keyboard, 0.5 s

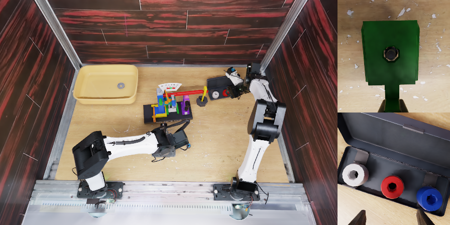R 333 908 643, -24 87 44, 87 0 49, 56. L -30 918 310, -1 97 25, 100 1 -1, 14. Camera 981, -1 87 49, 100 1 0

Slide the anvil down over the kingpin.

R> x1 L> a1 f13 x4
